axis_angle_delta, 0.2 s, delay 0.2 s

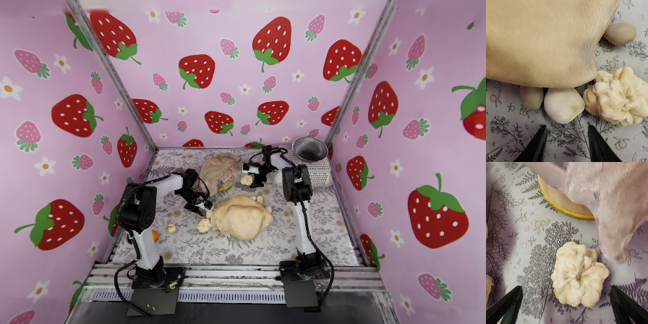R 459 -116 34, -1 64 -77, 100 1 -1, 91. L 282 140 34, -24 -40 -88, -86 51 0, 42. Camera -133 -60 899, 64 -1 -77, -4 -100 -2

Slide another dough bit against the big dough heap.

right position: 0.0 -0.2 0.6; rotation: -0.02 -0.72 -0.69 0.7; gripper: 9.2
left position: 0.0 -0.2 0.2; rotation: -0.91 0.41 0.00 1.5; gripper: 4.3
